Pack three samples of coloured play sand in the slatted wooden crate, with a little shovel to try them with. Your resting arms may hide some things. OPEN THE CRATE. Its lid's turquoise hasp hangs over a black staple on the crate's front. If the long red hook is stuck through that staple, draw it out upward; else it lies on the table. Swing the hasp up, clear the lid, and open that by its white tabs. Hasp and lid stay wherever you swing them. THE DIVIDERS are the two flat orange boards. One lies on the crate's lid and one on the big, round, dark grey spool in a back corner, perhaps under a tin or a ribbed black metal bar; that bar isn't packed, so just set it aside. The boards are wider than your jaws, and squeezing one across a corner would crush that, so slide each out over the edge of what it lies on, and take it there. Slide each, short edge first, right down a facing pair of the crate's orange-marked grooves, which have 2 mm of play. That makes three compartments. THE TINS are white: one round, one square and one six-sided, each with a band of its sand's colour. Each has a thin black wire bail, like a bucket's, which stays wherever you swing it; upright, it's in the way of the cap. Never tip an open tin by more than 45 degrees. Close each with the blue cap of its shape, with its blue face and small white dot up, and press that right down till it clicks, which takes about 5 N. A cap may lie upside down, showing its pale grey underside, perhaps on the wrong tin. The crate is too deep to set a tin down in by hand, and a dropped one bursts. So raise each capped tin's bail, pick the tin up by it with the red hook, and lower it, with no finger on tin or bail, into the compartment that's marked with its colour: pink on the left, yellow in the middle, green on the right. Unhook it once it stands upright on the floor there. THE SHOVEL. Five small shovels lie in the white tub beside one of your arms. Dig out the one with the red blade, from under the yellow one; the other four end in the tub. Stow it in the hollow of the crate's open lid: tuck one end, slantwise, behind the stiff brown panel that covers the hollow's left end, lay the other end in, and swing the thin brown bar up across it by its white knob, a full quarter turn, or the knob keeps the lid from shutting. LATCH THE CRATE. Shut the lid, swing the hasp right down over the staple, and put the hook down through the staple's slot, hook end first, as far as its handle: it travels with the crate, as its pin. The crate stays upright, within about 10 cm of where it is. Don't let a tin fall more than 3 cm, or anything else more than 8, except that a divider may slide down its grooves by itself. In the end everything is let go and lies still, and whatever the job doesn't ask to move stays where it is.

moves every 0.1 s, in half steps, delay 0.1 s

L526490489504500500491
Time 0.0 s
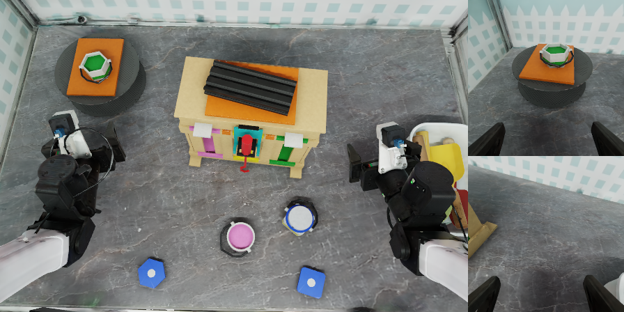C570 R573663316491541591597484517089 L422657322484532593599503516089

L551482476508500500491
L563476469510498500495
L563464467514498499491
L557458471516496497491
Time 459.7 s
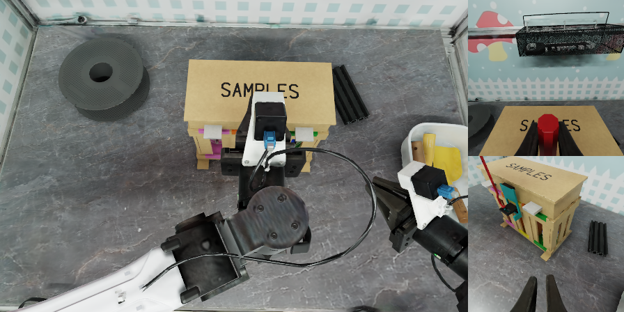C570 R557631285446541574581500559012 L508600306504505600600502496018

L504508500
L504512500
L504510498
L504510500
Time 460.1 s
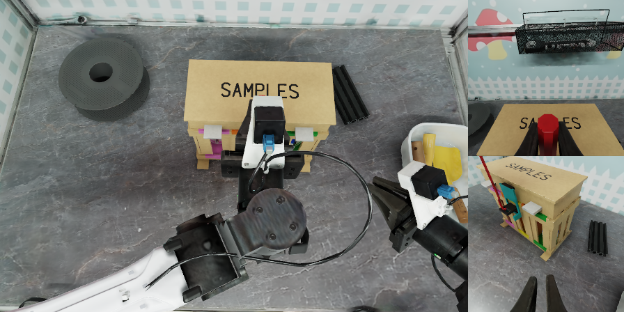C570 R557631285446541574581500559012 L508602306504504600600501496018

L502514500
L502514500
L502518500
L502520500
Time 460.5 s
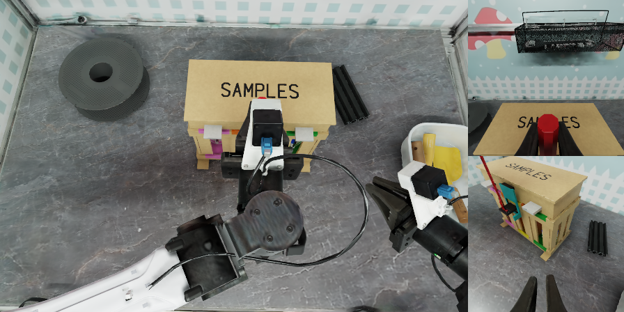C570 R557631285446541574581499559012 L508603306505504600600500495017

L500518500
L500510498
hold
hold
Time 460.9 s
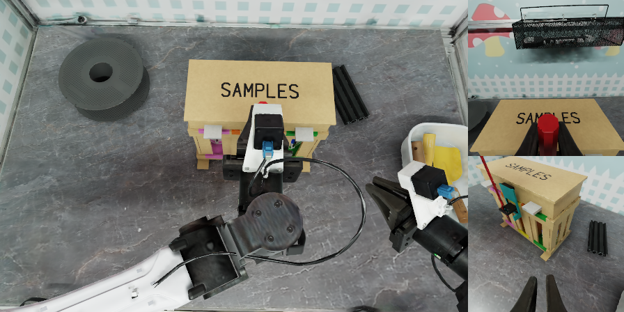C570 R557631285446541574581499559012 L508606306505505600600501495018

hold
hold
L500516500502498496490
L502534502502498492490
L502554502502498494490
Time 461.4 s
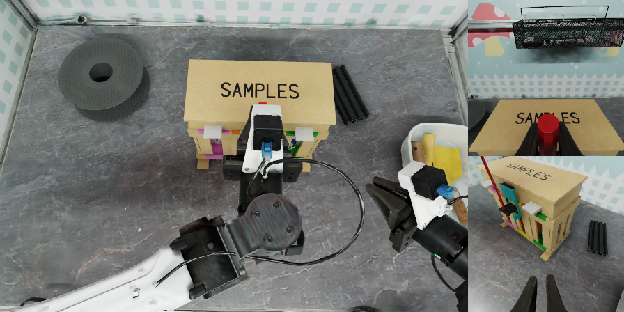C570 R557631285446541574581499559012 L509610306505504600600501495018

L502562502502498494490
L500560502502498494490
L500554502504498492490
L502548502504498492490
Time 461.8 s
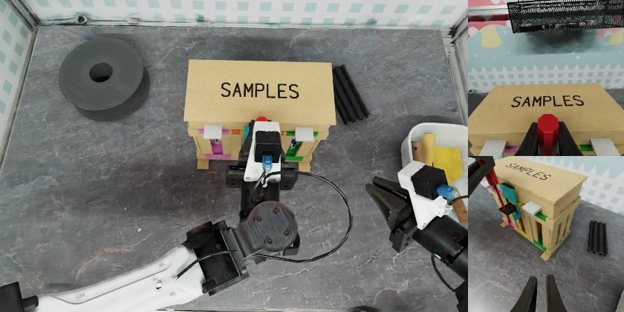C570 R557631285446541574581499559012 L509621306505505600600503495018

L500540502504498492490
L500532502504498492490
L498522502502498492490
L498518502502498494490
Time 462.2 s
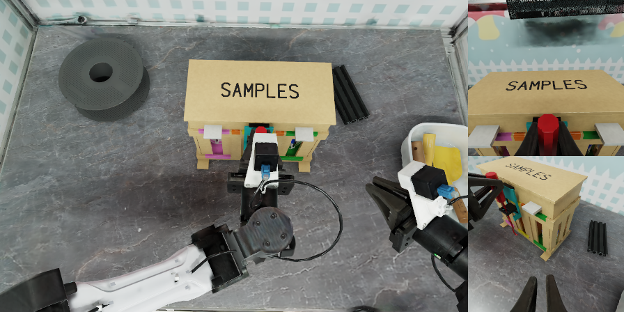C570 R557631285446541574581499559012 L509629306505505600600502495018

L498514502502498494490
L498514502
L498516502
L498514502
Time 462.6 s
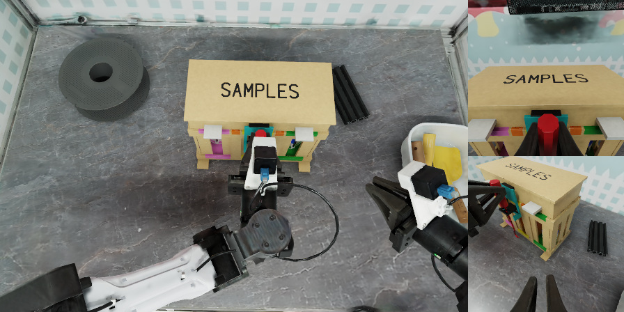C570 R557631285446541574581499559012 L510632306505505600600501495018

L498516502500498498490
L498510502
L498506502
hold
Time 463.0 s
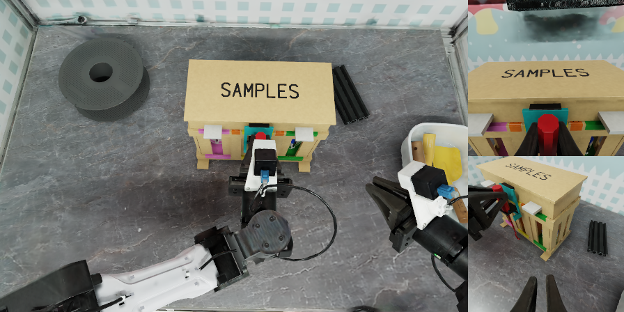C570 R557631285446541574581499559012 L510634306505505600600502495018

hold
hold
hold
hold
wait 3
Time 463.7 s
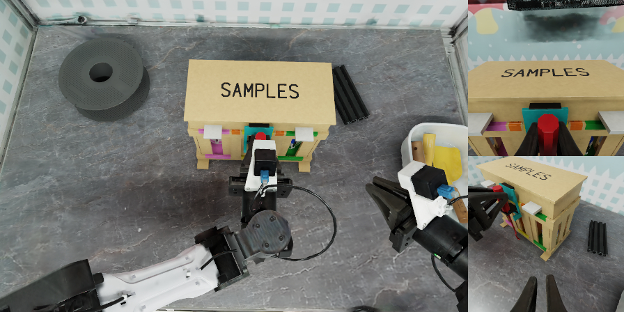C570 R557631285446541574581499559012 L510634306505505600600501495018

hold
hold
L500500500500500500524
L500500500500500500524
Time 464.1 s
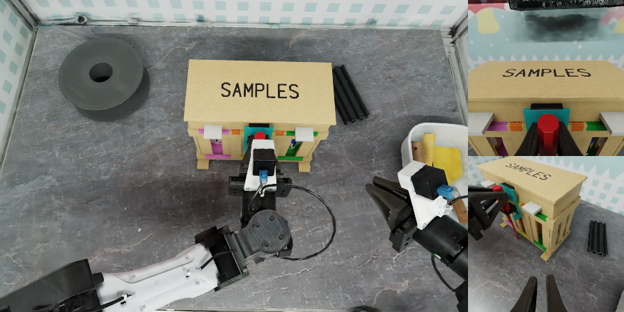C570 R557631285446541574581499559012 L509634306504505600600501496021

L500500500500500500519
hold
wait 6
L499500470
L497500442
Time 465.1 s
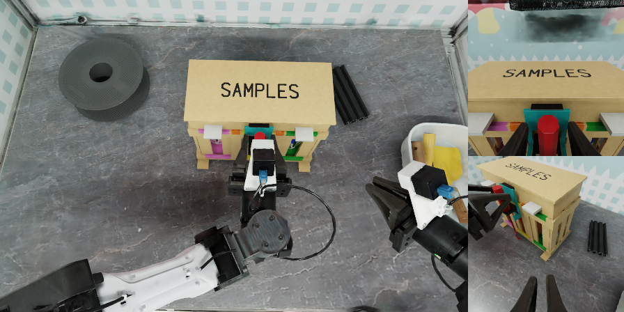C570 R557631285446541574581499559012 L509635305503505600600502497040

L495498428
L499482436
L496468448504498492500
L492464456504496490500
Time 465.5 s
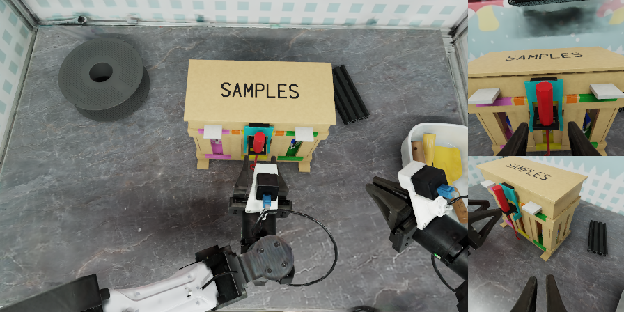C570 R557631285446541574581499559012 L509637297505506600600504495040

L492470456502498492500
L496474458502500494500
L494476464
L493480470
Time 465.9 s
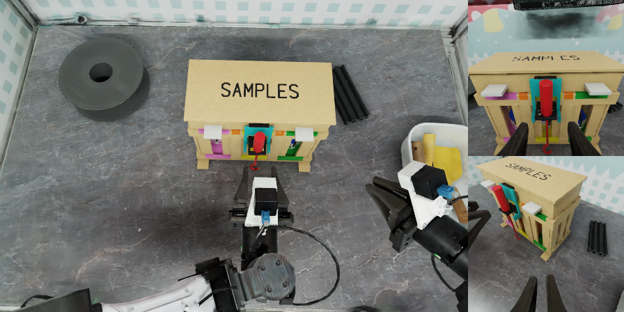C570 R557631285446541574581499559012 L509636292504505600600502496040

L495482472
L497480472
L497480472
L495480476
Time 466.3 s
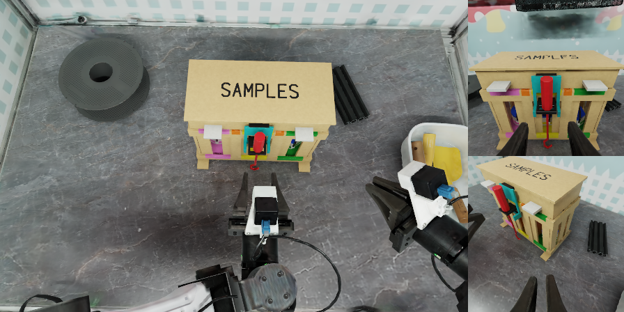C570 R557631285446541574581499559012 L509635289503505600600502497040

L495480482
L495482486
L495482488
L497482488
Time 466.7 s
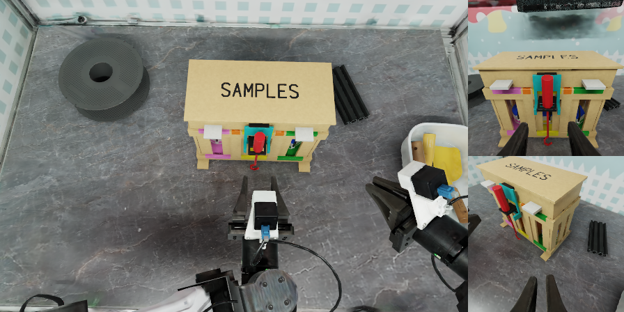C570 R557631285446541574581499559012 L509635288503504600600502497040

L498482490
L500484492
L500492496
hold
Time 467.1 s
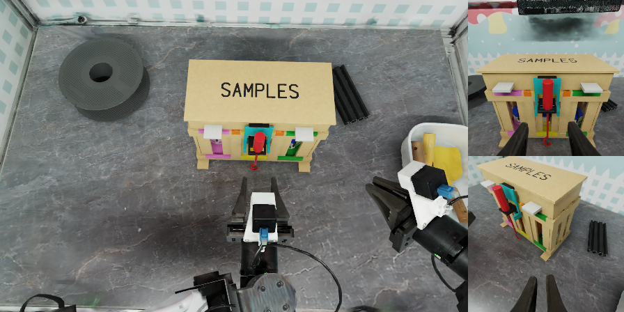C570 R557631285446541574581499559012 L509633287503504600600501496040

hold
hold
hold
hold
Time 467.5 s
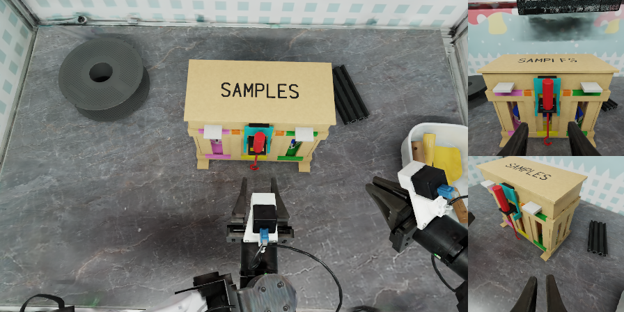C570 R557631285446541574581499559012 L509633286504504600600501496040

hold
hold
hold
hold
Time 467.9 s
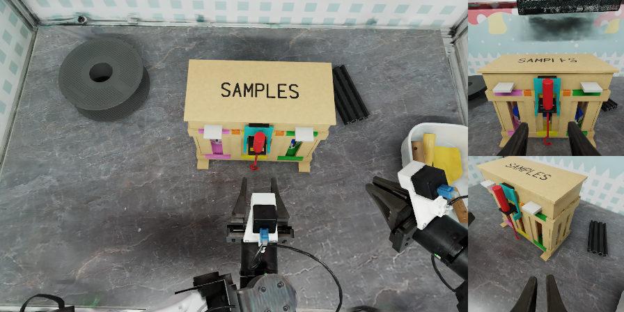C570 R557631285446541574581499559012 L509633286504504600600501496040

hold
hold
hold
hold
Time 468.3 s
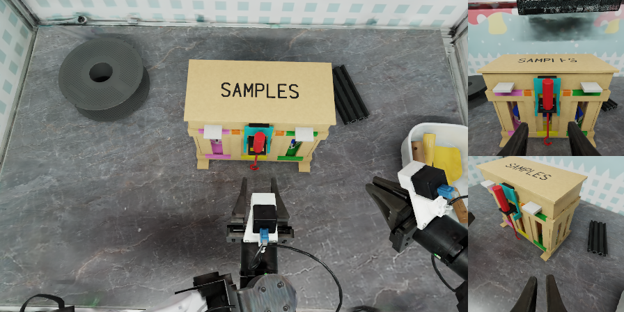C570 R557631285446541574581499559012 L509633286504504600600501496040

hold
hold
hold
hold
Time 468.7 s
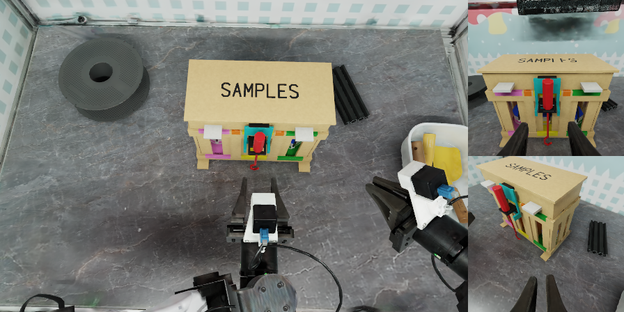C570 R557631285446541574581499559012 L509633286504504600600501496040

done
